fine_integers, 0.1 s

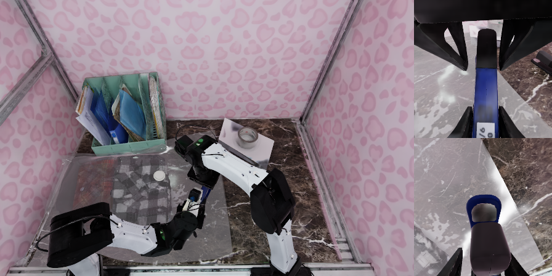R 297 -56 124, 12 -8 -99, -46 -89 2, 46. L 242 -32 89, 86 -39 -33, -42 -91 -2, 32. Camera -125 -60 889, 64 0 -77, -1 -100 -1
29724,-5574,12400,29949,-7310,2169,4552,24217,-3199,8903,23292,-5344,16599,3238

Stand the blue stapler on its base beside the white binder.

29861,-6134,12774,29873,-7296,2566,4572,24220,-3197,8903,23305,-5347,16583,0
